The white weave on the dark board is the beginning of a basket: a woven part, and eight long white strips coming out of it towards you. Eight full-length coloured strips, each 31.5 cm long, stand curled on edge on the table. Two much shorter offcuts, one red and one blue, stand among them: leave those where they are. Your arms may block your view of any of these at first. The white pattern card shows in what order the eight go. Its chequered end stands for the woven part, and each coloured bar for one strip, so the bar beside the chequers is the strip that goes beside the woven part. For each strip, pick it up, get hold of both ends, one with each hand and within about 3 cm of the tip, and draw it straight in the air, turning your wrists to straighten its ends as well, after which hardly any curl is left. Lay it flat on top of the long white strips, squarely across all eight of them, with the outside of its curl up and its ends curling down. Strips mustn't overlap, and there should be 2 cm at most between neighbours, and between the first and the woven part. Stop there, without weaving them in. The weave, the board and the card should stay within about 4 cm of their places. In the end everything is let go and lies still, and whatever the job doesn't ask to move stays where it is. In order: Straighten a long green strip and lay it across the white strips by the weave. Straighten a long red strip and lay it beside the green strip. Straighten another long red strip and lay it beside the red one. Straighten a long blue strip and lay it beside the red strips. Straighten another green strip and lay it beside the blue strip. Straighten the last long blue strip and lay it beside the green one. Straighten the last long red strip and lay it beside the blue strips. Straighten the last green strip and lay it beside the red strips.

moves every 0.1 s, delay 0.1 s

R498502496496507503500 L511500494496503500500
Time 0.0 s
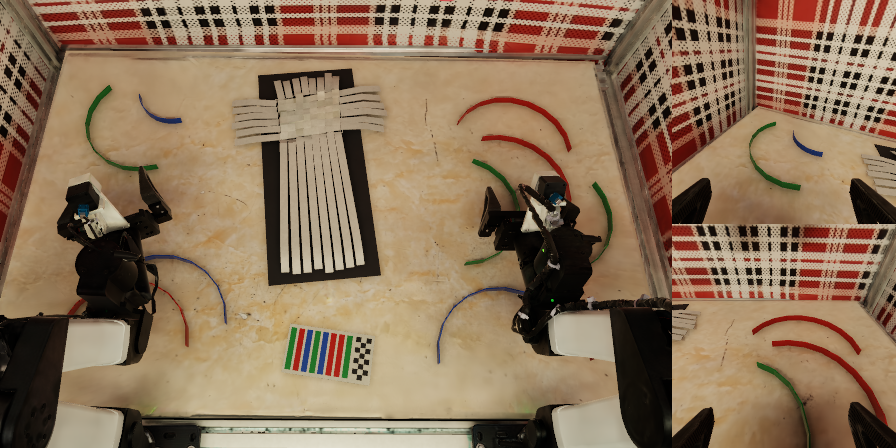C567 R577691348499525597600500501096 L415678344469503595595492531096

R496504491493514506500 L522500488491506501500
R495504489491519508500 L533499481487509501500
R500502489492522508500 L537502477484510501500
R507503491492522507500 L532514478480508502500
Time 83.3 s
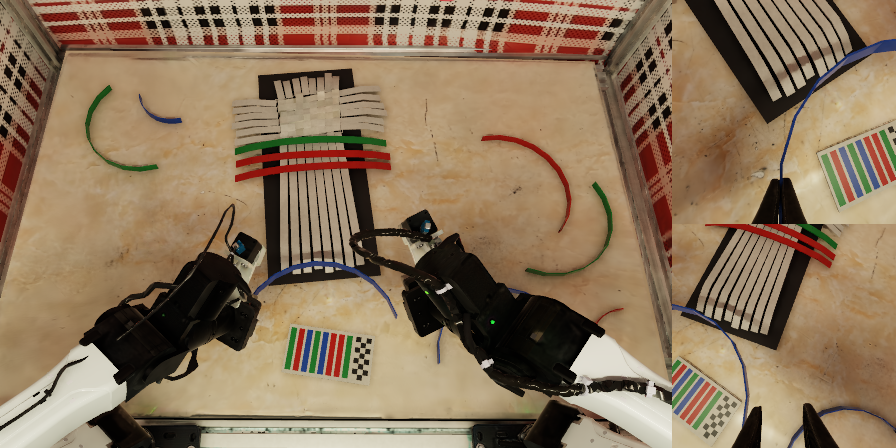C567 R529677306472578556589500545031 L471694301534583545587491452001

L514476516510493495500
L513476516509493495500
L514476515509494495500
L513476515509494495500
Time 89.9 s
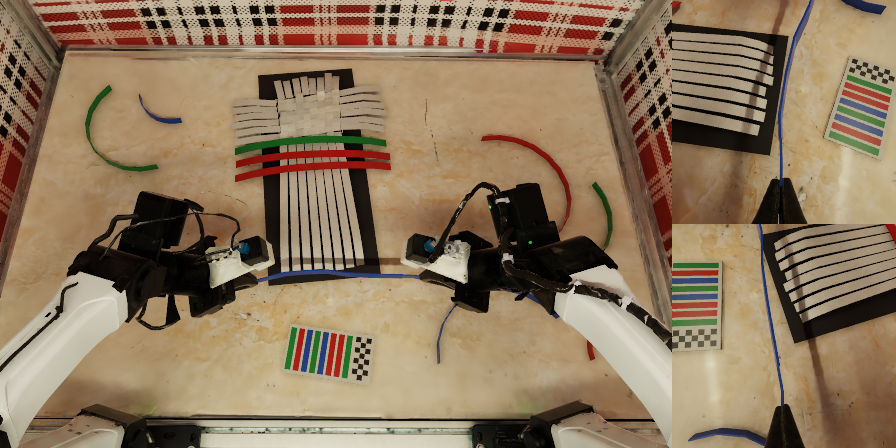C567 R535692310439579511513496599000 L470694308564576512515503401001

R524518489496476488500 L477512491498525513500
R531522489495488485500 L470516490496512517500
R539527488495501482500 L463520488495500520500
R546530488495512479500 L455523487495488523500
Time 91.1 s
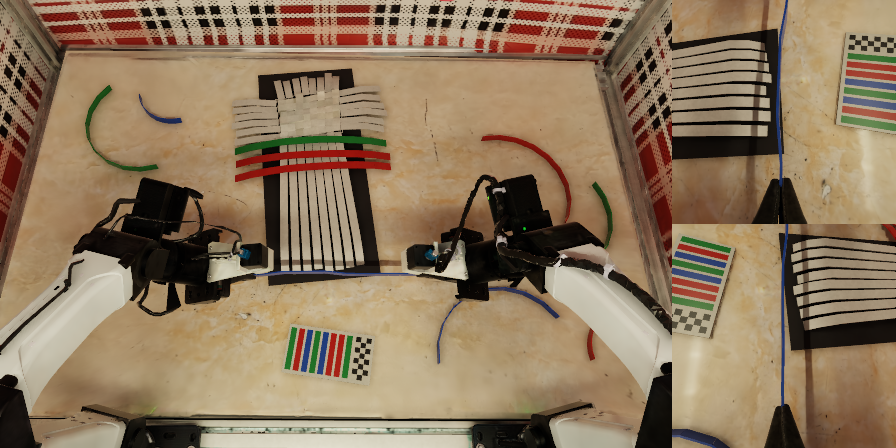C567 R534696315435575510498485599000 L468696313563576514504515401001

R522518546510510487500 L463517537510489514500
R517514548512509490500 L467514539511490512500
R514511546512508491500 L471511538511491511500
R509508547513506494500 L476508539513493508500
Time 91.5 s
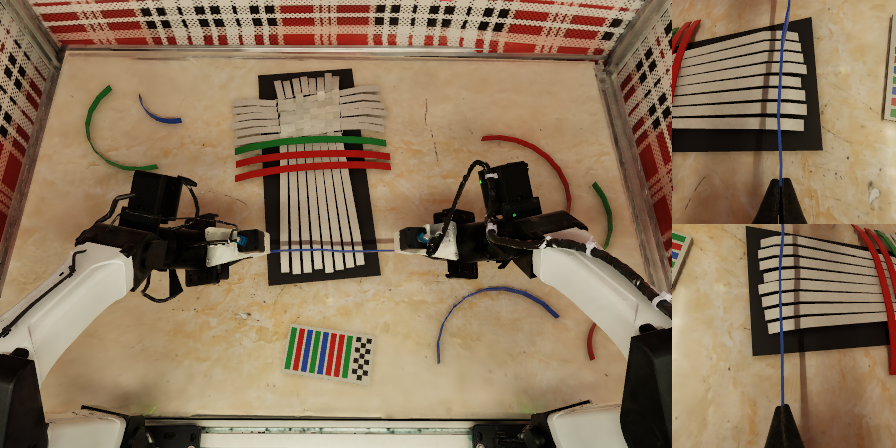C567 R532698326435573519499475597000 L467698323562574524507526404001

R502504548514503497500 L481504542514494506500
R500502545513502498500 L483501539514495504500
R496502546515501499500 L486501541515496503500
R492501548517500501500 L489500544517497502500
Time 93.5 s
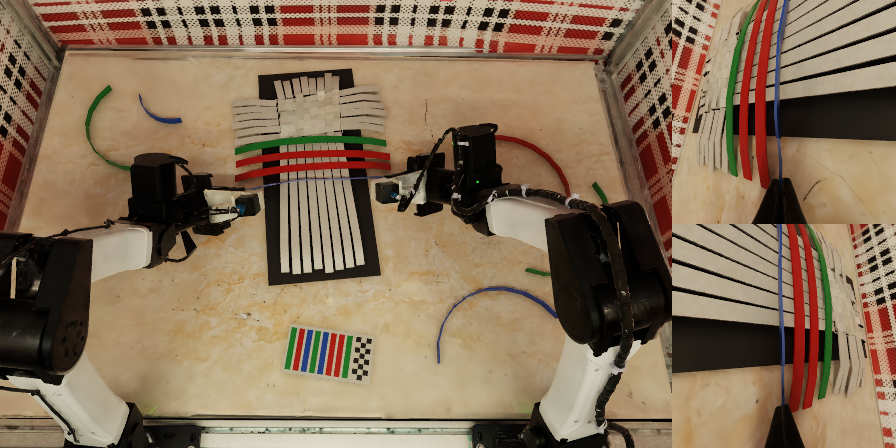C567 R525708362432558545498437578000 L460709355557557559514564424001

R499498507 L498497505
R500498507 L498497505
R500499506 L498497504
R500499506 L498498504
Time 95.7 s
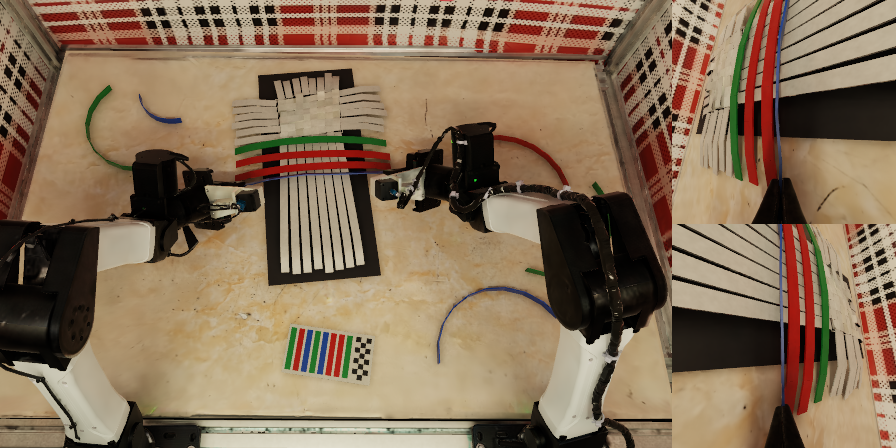C567 R525710366431556547498434576004 L460710359557556560514566426005

R500503498499500500518 L500503499500500500518
R498500498 L500502499
R497499497 L500502498
R497499497 L500502498
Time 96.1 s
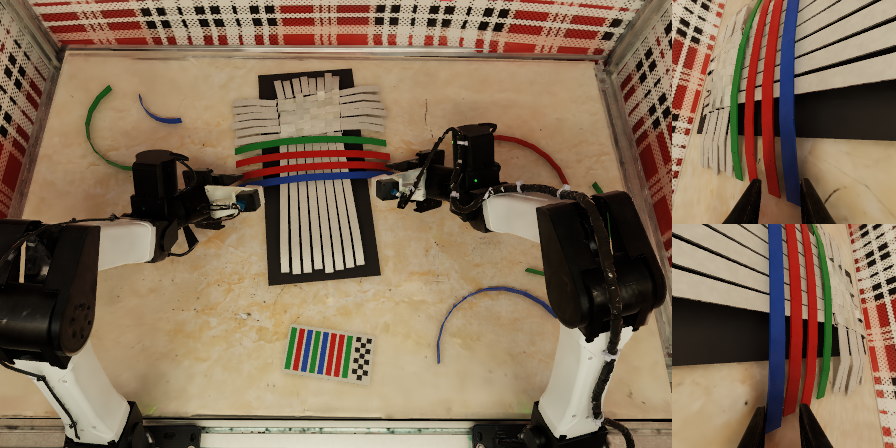C567 R526711366432557547499435576026 L460710359557555560514566426026

R504490492 L496494492
R510481486 L492485485
R513477483494505502500 L490475476496495498500
R514470485490510504500 L491464471493490495500
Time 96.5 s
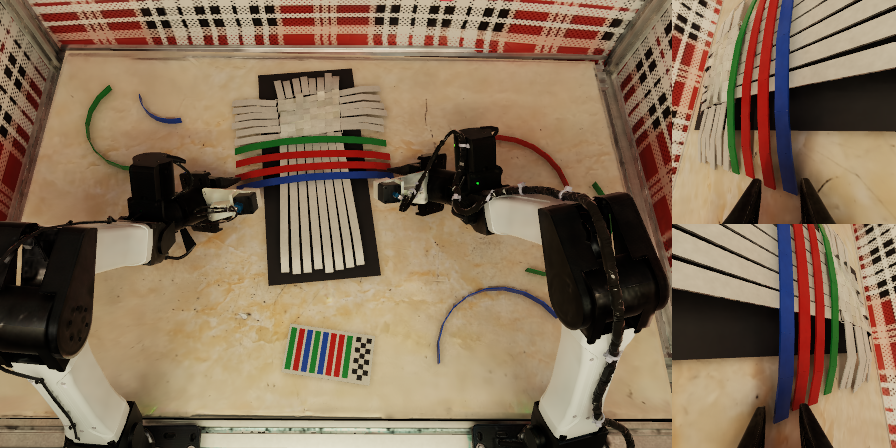C567 R528711364433558546499437578026 L458710357556556560515565426026

R511471488485514506500 L499463466490486492500
R512480488481517506500 L503472463485481491500
R515489486478520505500 L508483460482479490500
R517492486478521505500 L512489459480477490500
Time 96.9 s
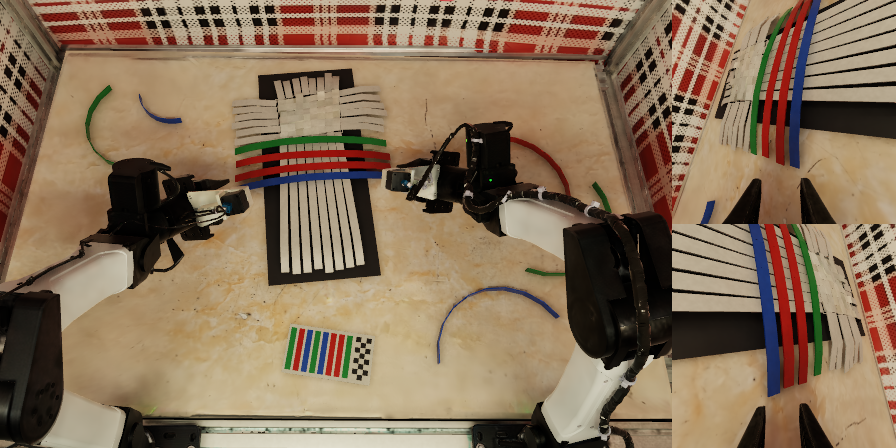C567 R531704361437561547514449585026 L458695346553556564529559425026

R518491486478522505500 L511491459480476490500
R518491486479522505500 L510490461480474490500
R518492486479523505500 L508490461480473491500
R518493485479523505500 L507491461480472491500
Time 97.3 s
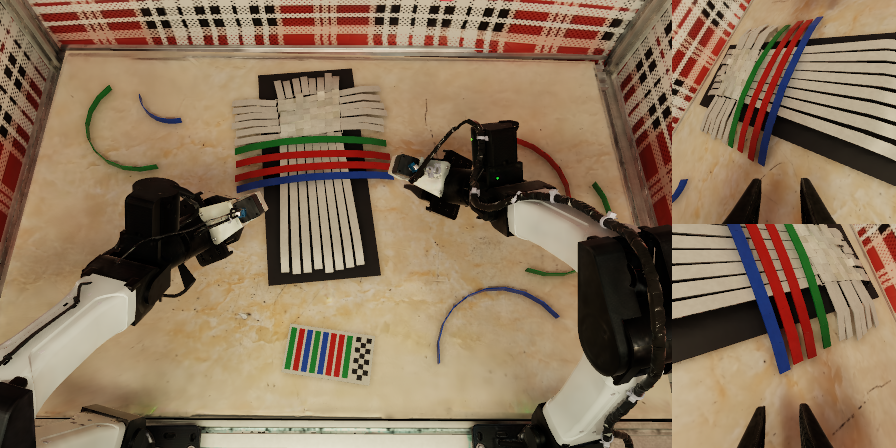C567 R535703358443568546534468588026 L466689335548560564548543424026

R518493485480524505500 L505493460480472491500
R519493486481524505500 L503492461481471491500
R519493486481525505500 L503489463482471492500
R519494486482525505500 L504484465483471492500
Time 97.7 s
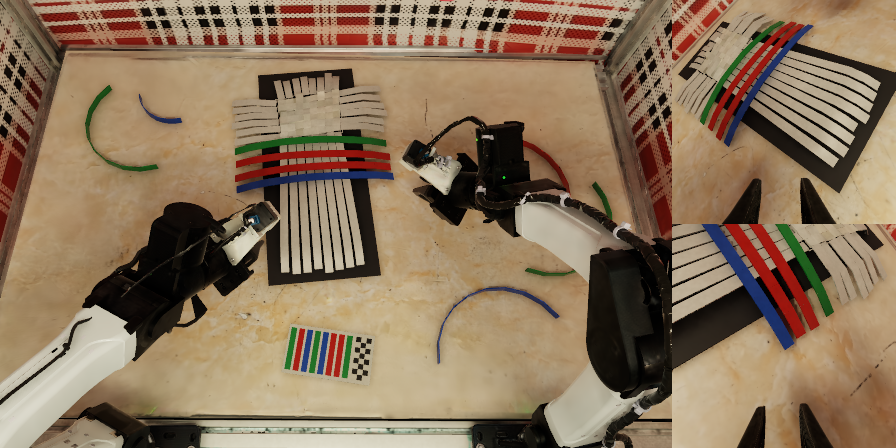C567 R540702355450574545554486583026 L471687321541568561566525429026

R519494485482525504500 L504480467484470492500
R519493485483525504500 L503480467485470492500
R519493486483526504500 L500482468486471492500
R519492486484526504500 L498483470487472493500
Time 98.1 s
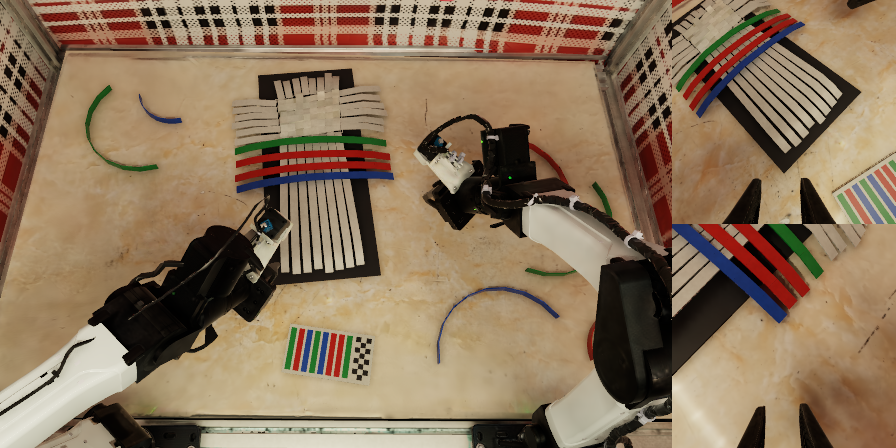C567 R544703351458580542573503569026 L478681310535574557580508440026

R519491487485526503500 L492487481491477496500
R519489488486526503500 L488491491495483498500
R519488489487527503500 L486495498499488500500
R519487490488527502500 L488496500500492502500
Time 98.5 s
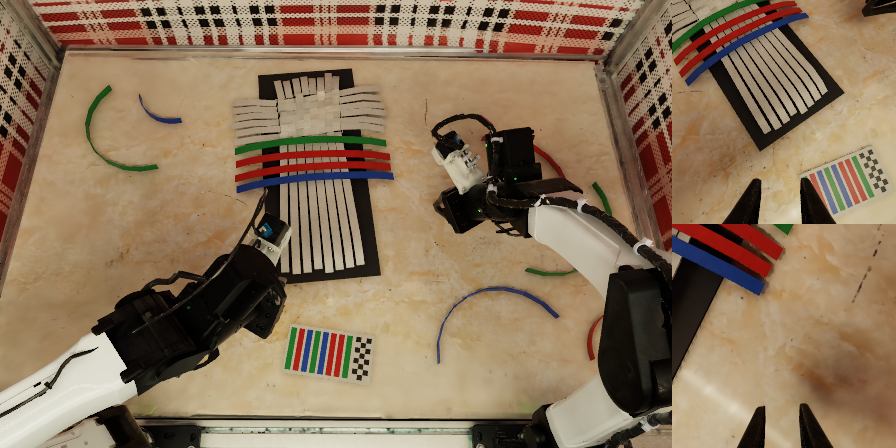C567 R549704346465586537587515547026 L479679305530578555588499452026

R519486491489527502500 L491494501502495501500
R518485491489528502500 L492493502502496501500
R519486491490528501500 L495493502503497501500
R519486490490528501500 L497493501
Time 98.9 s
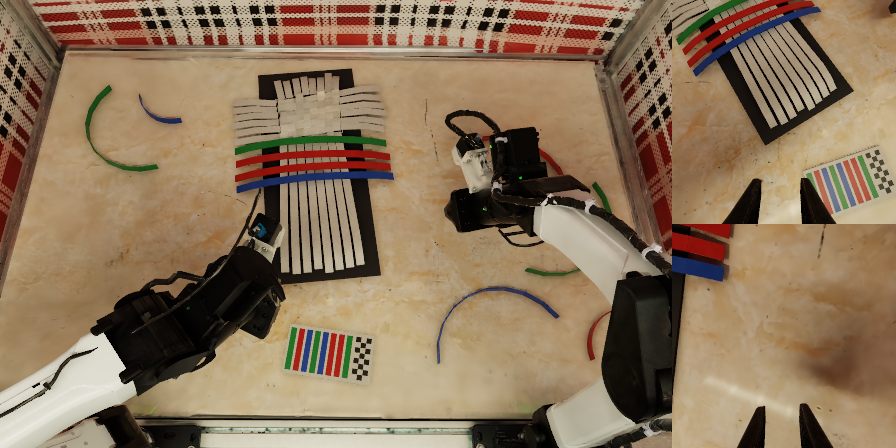C567 R554704343473590533596521520026 L477679305527579556590501456026

R519486490490528500500 L499495501
R520486490491529500500 L500497500
R520486490491529500500 L501499500500501500505
R521486488492529499500 L501499500500501500505
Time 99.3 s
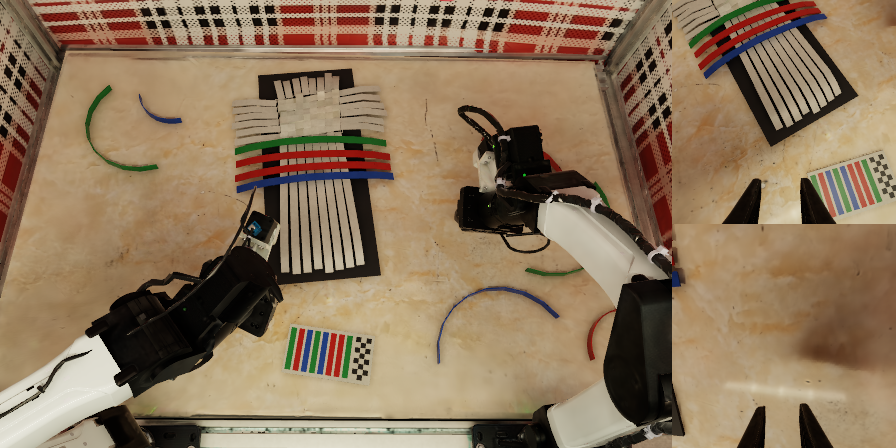C567 R558704340481594528597522492026 L476678305525578558591502458028

R521486488492529499500 L502500500
R520486488493529498500
R520486489493529498500
R521486489494529497500
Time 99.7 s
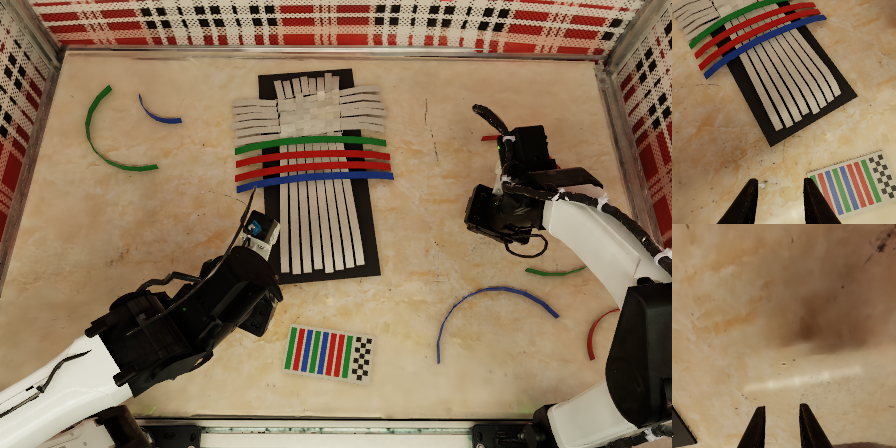C567 R563704337488597523591520464026 L476678305526577558591502458031

R522487488494530496500
R522487487494530496500
R522487487495530495500
R522487487495530494500
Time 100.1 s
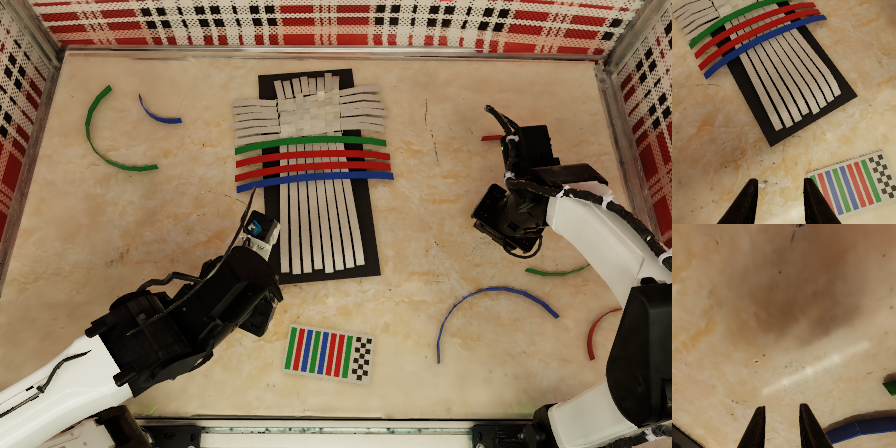C567 R568704334496598517578514438026 L476678305526577558591502458031

R522488486495530494500
R523489486495530493500
R524491485496530493505
R524492485496530492505
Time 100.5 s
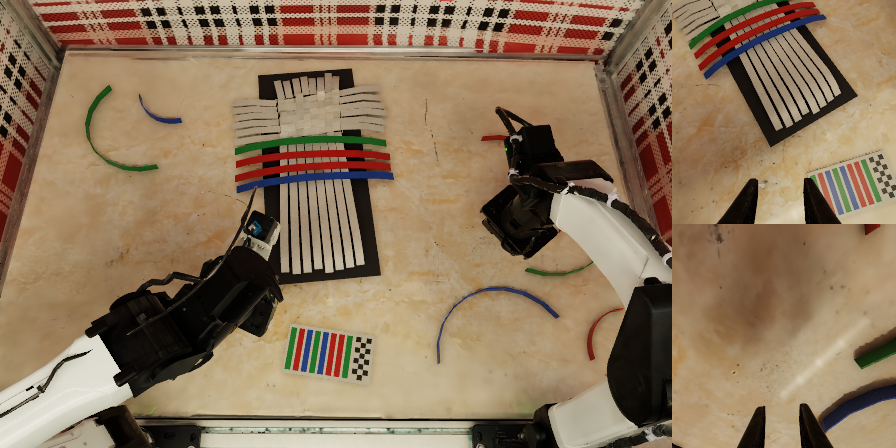C567 R572703331504599512558508419028 L476678305526578558591502458031

R524494484496530491500
R524496484496530491500
R524498484496530490500
R524500483496530489500
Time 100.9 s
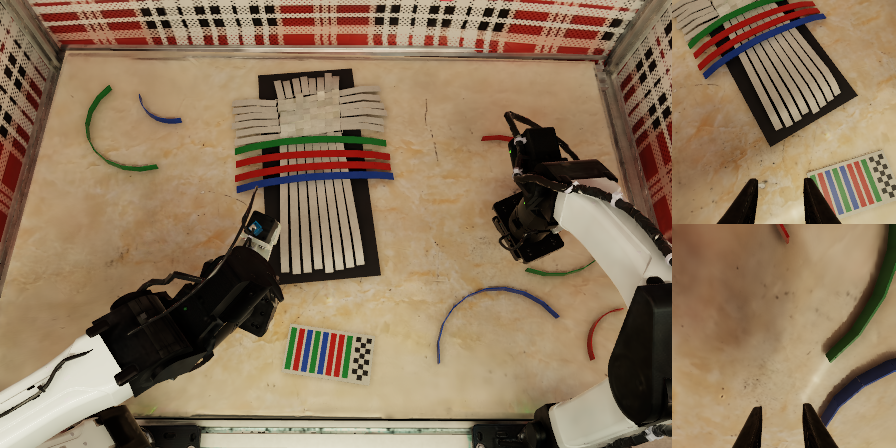C567 R577703328512599508532504405030 L476678305526578558590502457031

R523503482495529489500
R523504482495529488500
R523505482496528488500
R521505482496525488500
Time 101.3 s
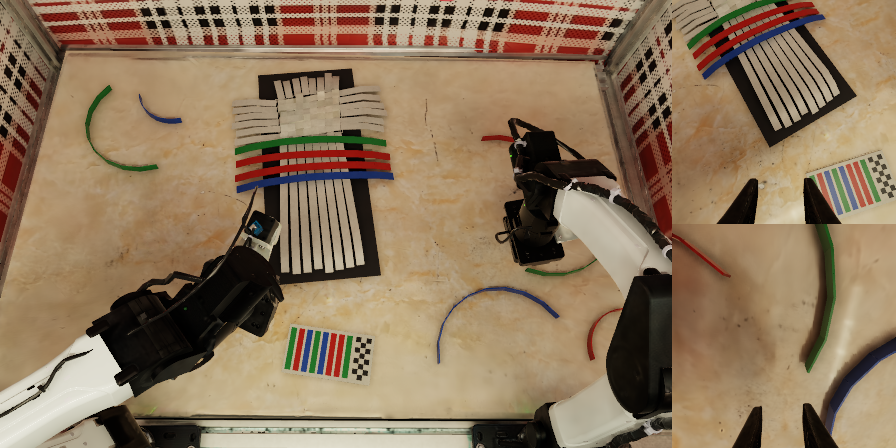C567 R582705325520598501505500400030 L476678305526577558590501457031

R519504483497521489500
R515502483496514491500
R514503483495512491500
R514503483495512491500
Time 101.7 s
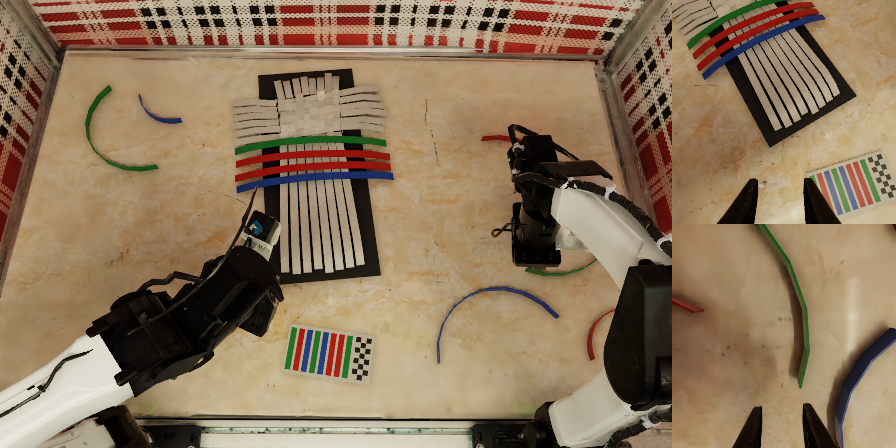C567 R584707324525597499488502401030 L476678305526577558590501457031

R515505482495513491500
R515504482495513491500
R514503483495510492500
R512500485495507493500
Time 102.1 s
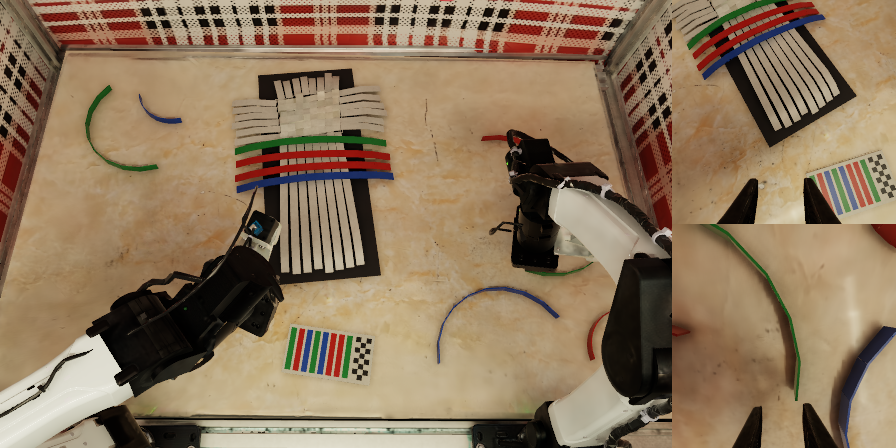C567 R586709323528596495476502403030 L476678305526577558590501457031

R510499486495504494500
R509498486495502494500
R509498486494501495500
R509498486494500495500
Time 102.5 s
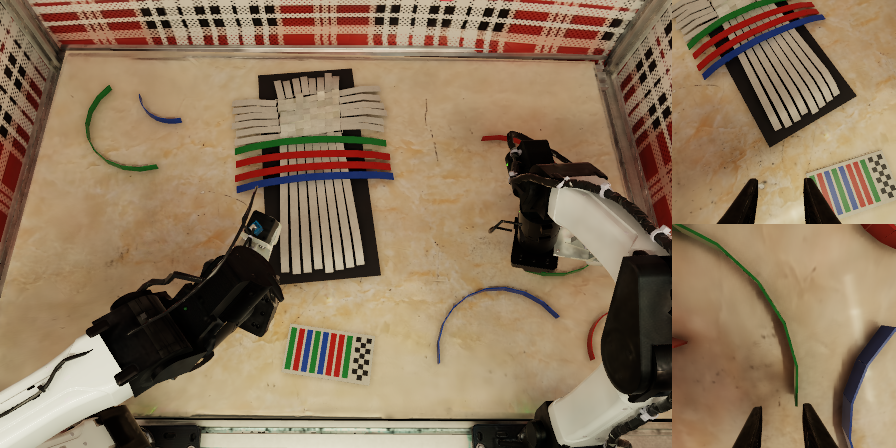C567 R587709323529595494473503404030 L476678305526577558590501457031

R507498488494500496500
R505499491496500497500
R503499494497499498500
R501500497
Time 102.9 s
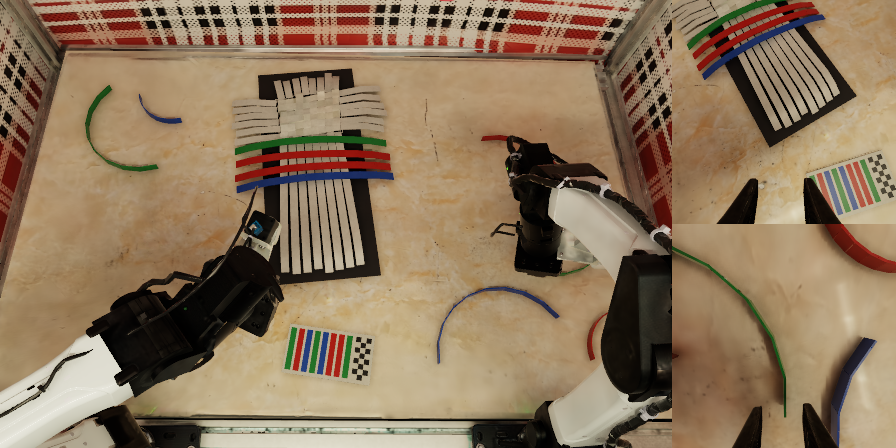C567 R588708320532594491473500404030 L476678305526577558590501457031

hold
hold
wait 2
R499506501
R498512502
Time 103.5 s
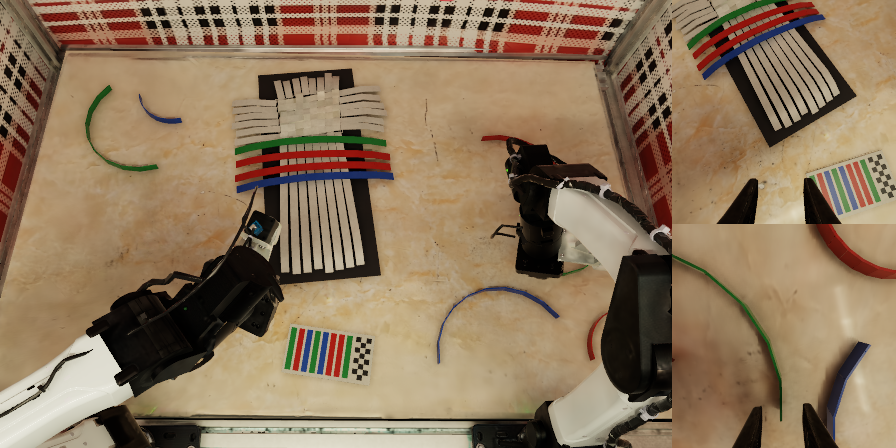C567 R589708319533594489473499404030 L476678305526577558590501457031

R498515503
R497515505
R497512507503499501500
R497509508504499501500
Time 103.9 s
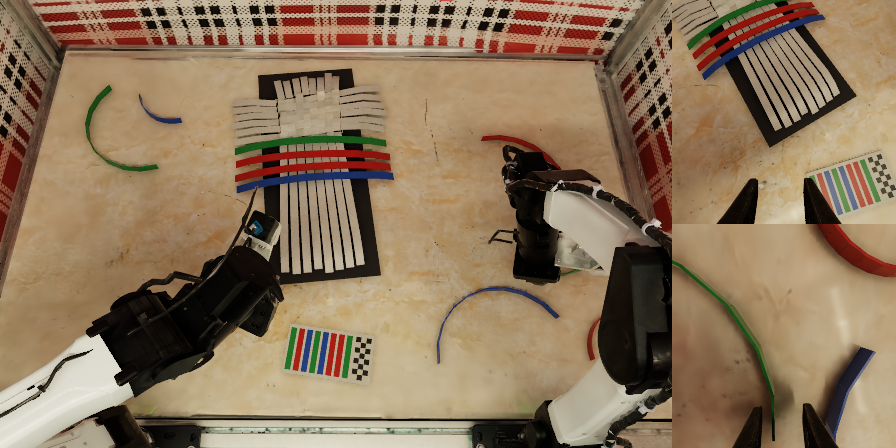C567 R589713318533593487473496404030 L476678305526577558590501457031

R498506508504500501483
R498503507503500501483
R498502506503500501490
R497502506
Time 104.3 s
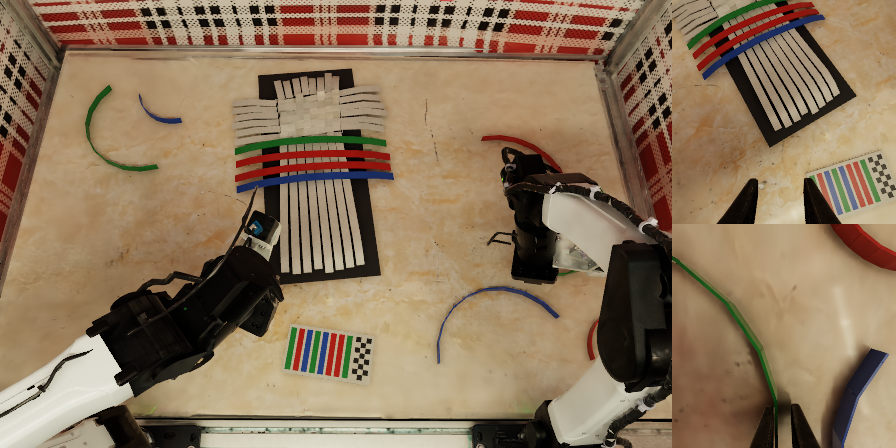C567 R589714318533594488473498404014 L476678305526577558590501457031

R497502505
R498501504
R499501502501500501487
R499500501500500501487
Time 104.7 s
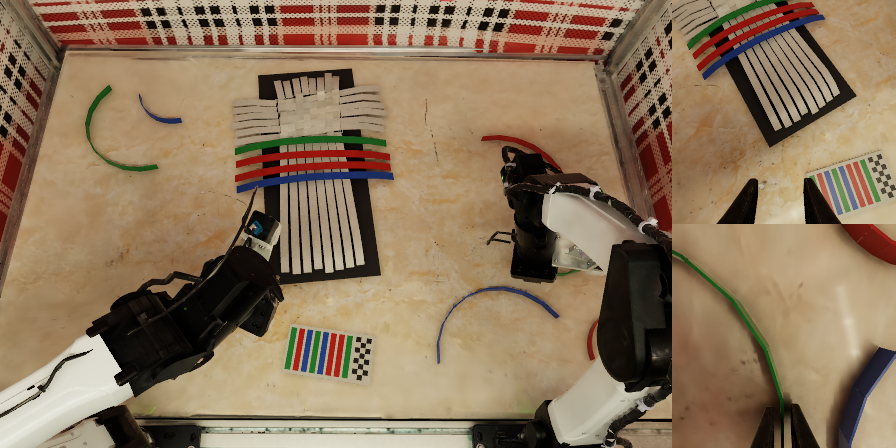C567 R589714319533594490473500404003 L476678305526577558590501457031

hold
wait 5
R498487500502500500500
R499474500504500500500
R499454500507499499500
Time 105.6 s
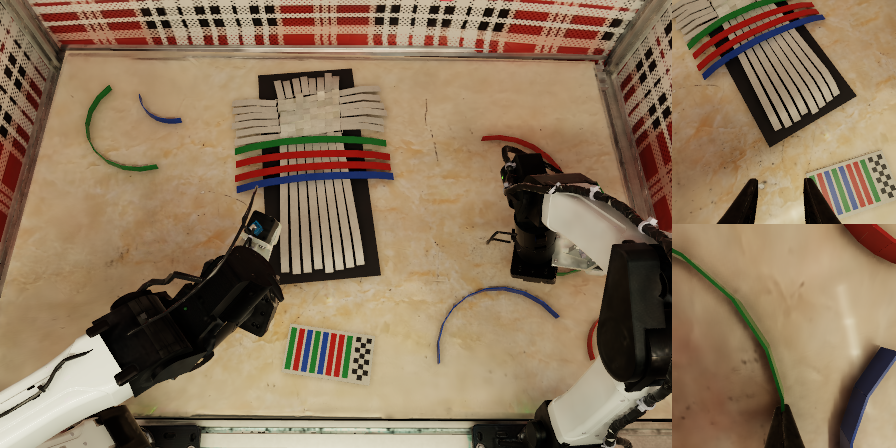C567 R589714319533594490473499404001 L476678305526577558590501457031

R500435503511497498500
R499438503510489498500
R499450499506481497500
R497464495501475496500
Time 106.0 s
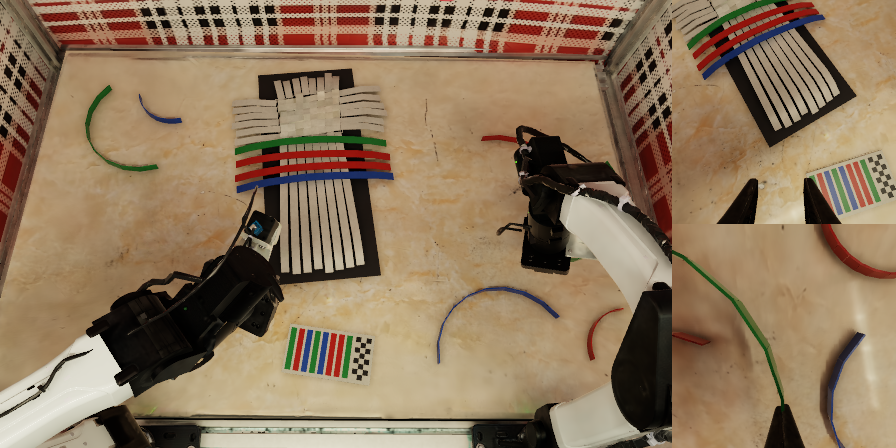C567 R587698321532595502479509403001 L476678305526577558590501457031

R495470495499472496500
R491472496500471496500
R487473497502470497500
R483477497503470497500
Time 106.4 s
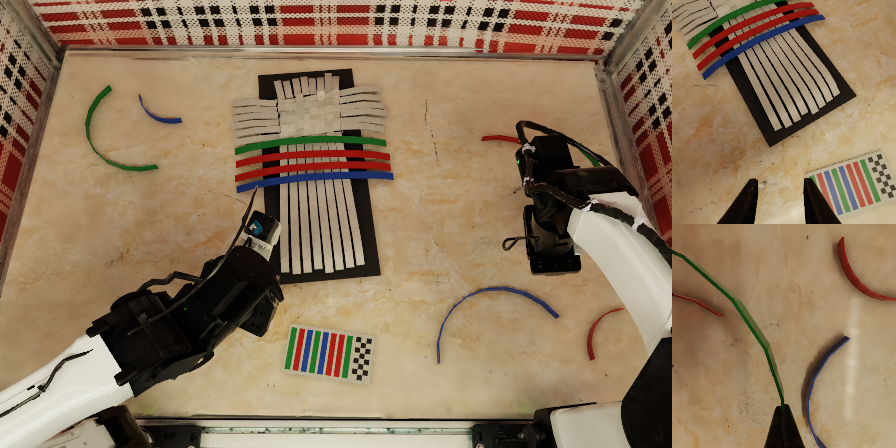C567 R584691319531595509505507400001 L476678305526577558590501457031

R480482496503470497500
R478490494502470498500
R477494494501471498500
R477495496502471499500
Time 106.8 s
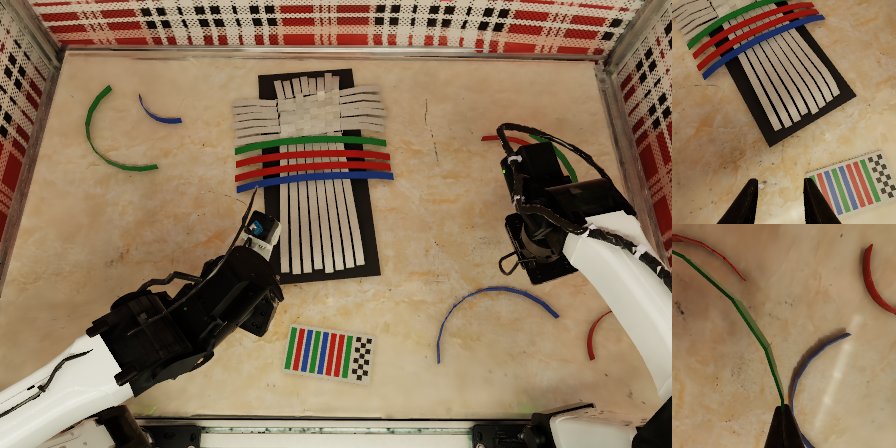C567 R577688316528595516534506406001 L476678305526577558590501457031

R475494498504471499500
R475494499505471500500
R474494500505471501500
R474494501505472501500
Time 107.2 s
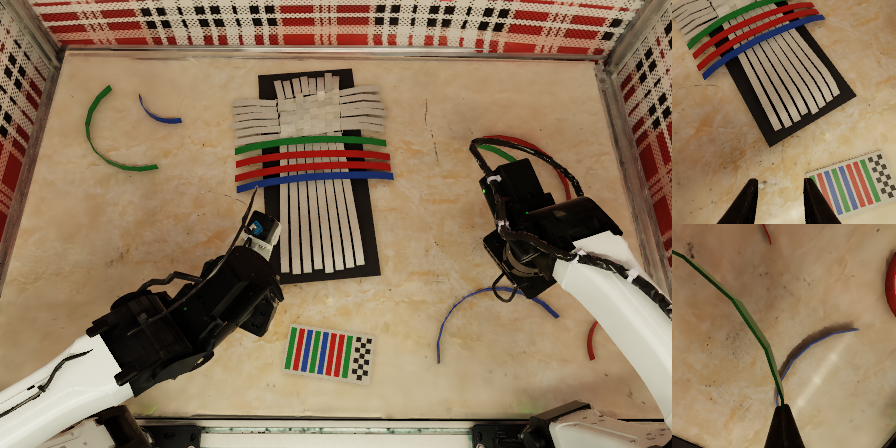C567 R569688314522595522559505420001 L476678305526577558590501457031

R473494501505471501500
R472494500505471501500
R471494500505471502500
R471494500506471502500
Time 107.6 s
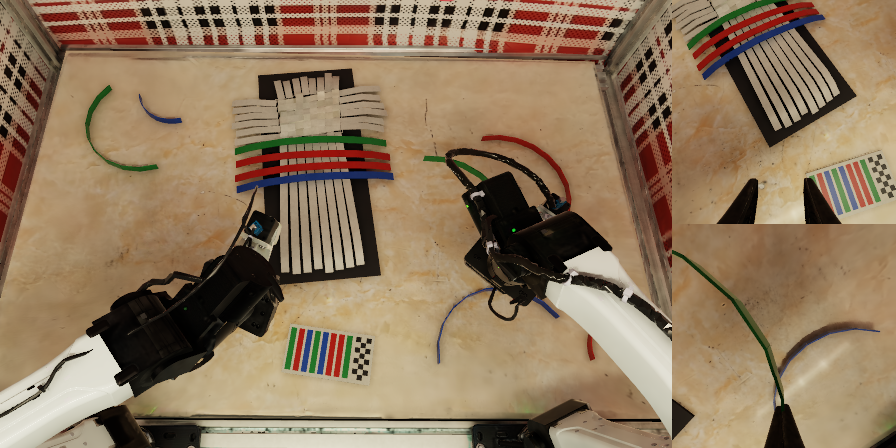C567 R562689312515595527580505440001 L476678305526577558590501457031

R471494501506471502500
R471493500506471503500
R470493501506471503500
R469493500505471503500
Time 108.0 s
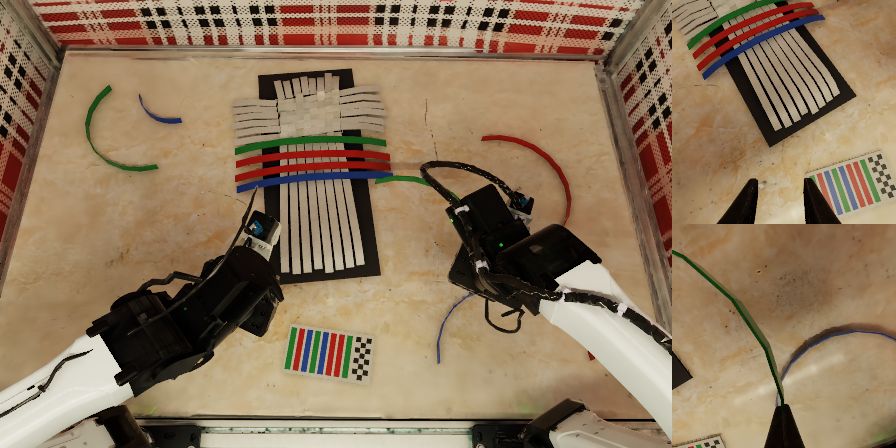C567 R554689310506596529593505464001 L476678305526577558590501457031

R469493500505471503500
R469493500505471503500
R468493501506470504500
R468493500506470504500
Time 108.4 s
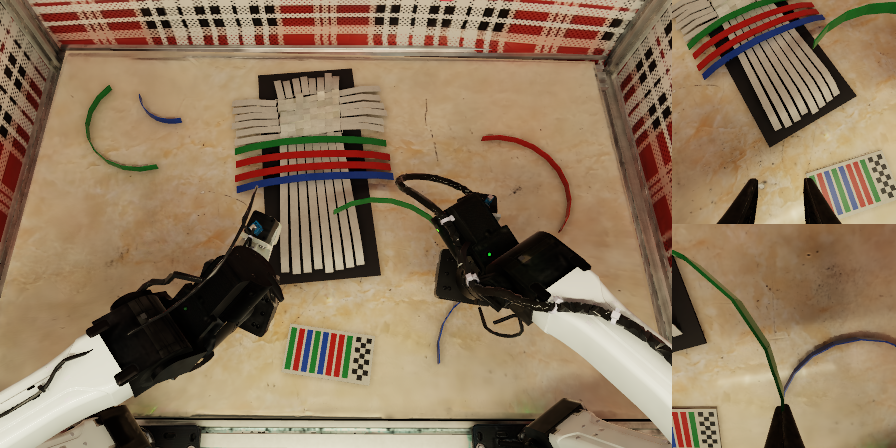C567 R546689308497596528599506491001 L476678305526577558590501457031

R467493500506470504500
R475494502505478504500
R476494503505480504500
R477494503505481504500
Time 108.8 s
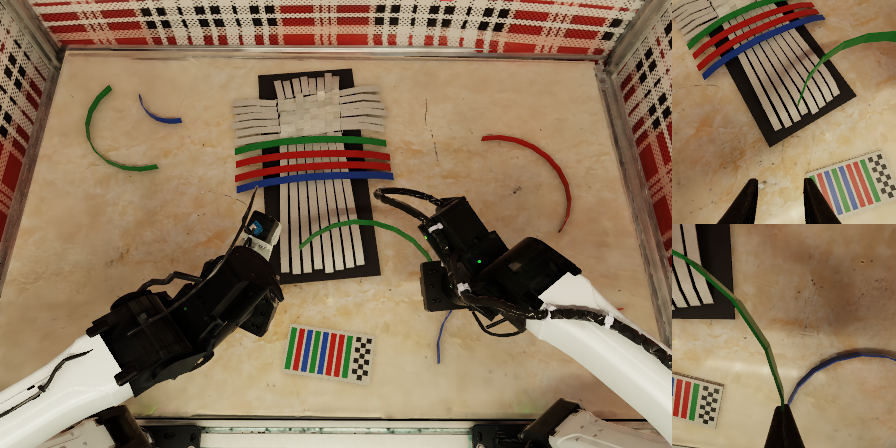C567 R540689306489596527599507515001 L476678305526577558590501457031

R475494503505481504500
R479492505505486504500
R481491506505488504500
R481490507506489505500
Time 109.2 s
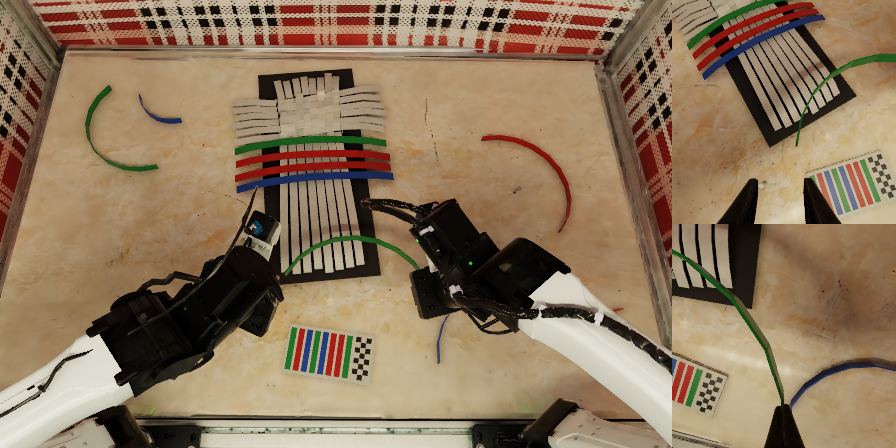C567 R537690305486596523596507528001 L476678305526577558590501457031

R479488507506488505500
R478488507506488506500
R478488507506488506500
R480488507506489506500
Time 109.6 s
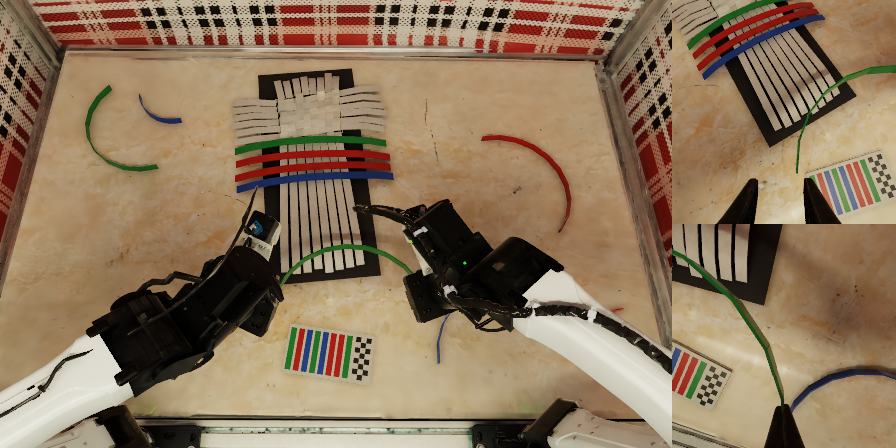C567 R534691304483596521592508538001 L476678305526577558590501457031

R483488508506492505500
R485487509506495505500
R487487509506497505500
R488488509506498505500
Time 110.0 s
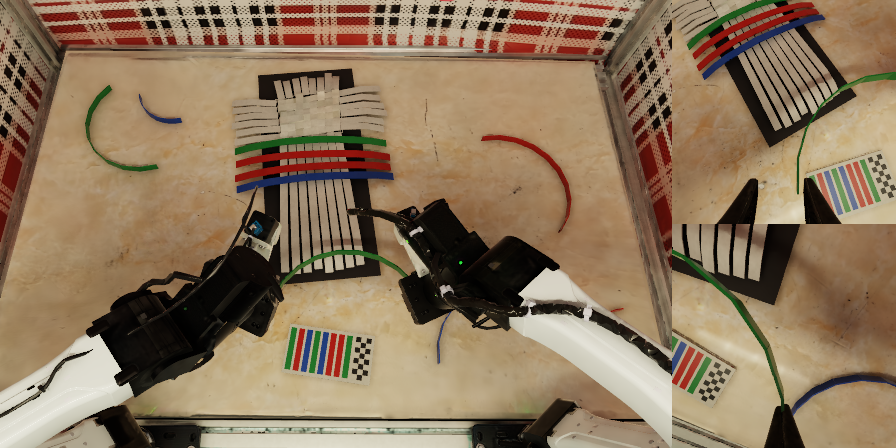C567 R532691304482596520590508542001 L476678305526577558590501457031

R488488508506498505500
R490490508505498505500
R493492506504499504500
R496494504503500503500
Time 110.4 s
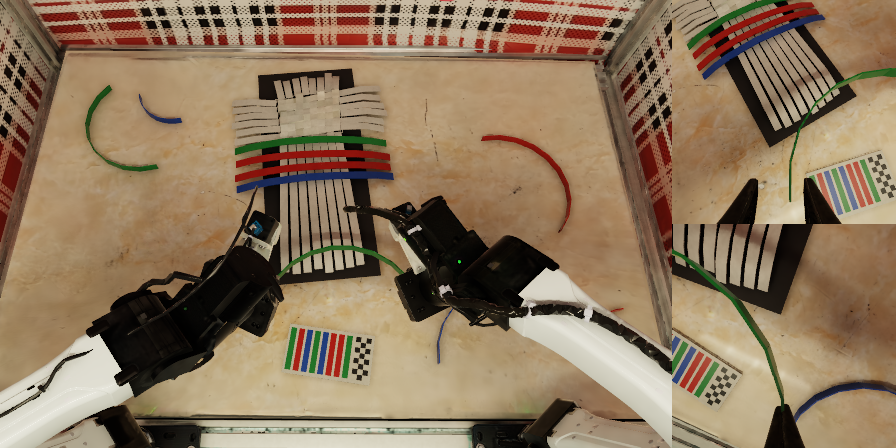C567 R530689305479595524589509544001 L476678305526577558590501457031

R499496502
R500497501
R501498500
hold
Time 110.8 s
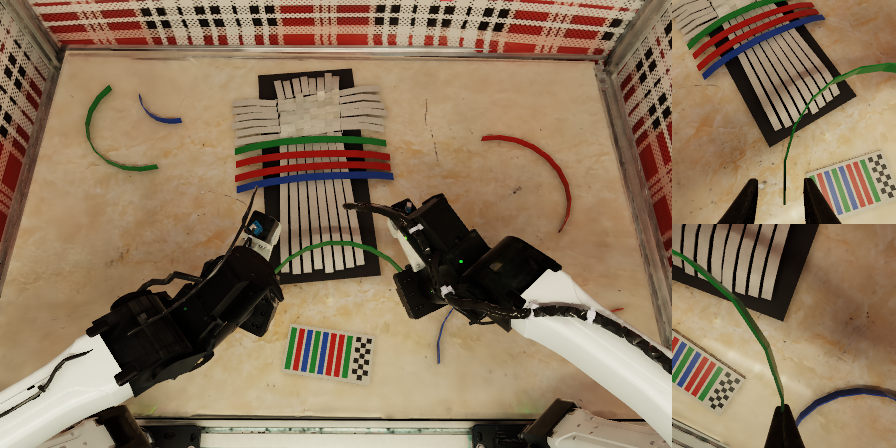C567 R529688306477594526589510545001 L476678305526577558590501457031

hold
R501501499
R501501499
R501501499
R501501499
R501501499
R501501499
R501501499
R501501499
R501501499
R501501499
R501501499
R501501499
L500507499
L500515498500500502500
L500520498
L501519499500501502500
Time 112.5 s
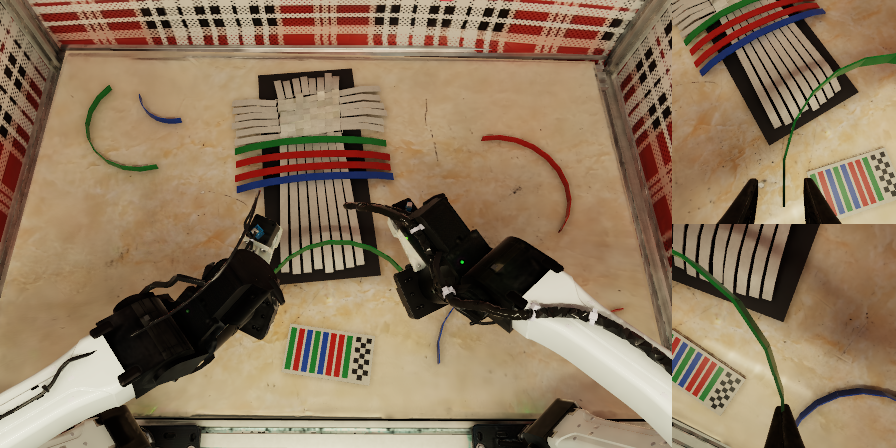C567 R529687306477594526589510545001 L476682304525579556590503456031

L501512502
L502507503502500501500
L502503503502500500483
L501501503502499500483
